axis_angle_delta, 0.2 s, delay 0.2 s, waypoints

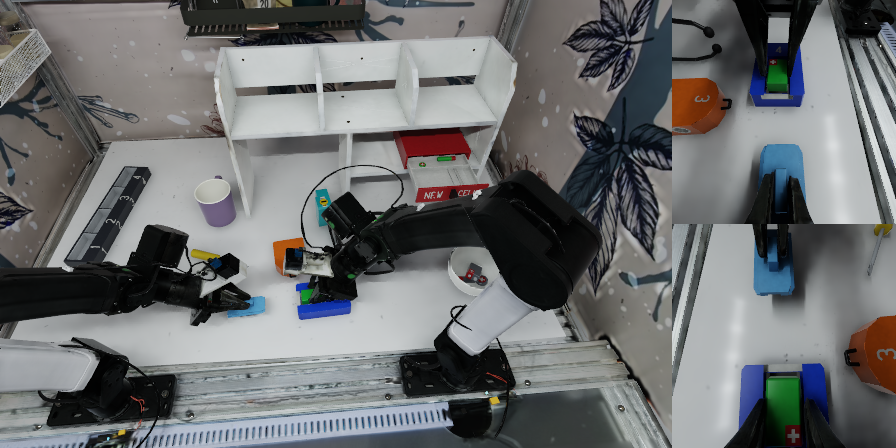R 168 -53 43, -2 61 -79, 100 4 0, 26. L 153 87 52, 4 -81 -59, -100 -7 2, 8. Camera -227 -69 712, 65 -5 -76, -8 -100 -1

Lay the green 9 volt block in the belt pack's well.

right position: 0.0 0.0 0.4; rotation: 0.62 -0.74 0.25 1.0; gripper: 0.0
left position: 0.1 0.1 -0.1; rotation: 0.93 -0.23 0.30 0.5; gripper: 0.0
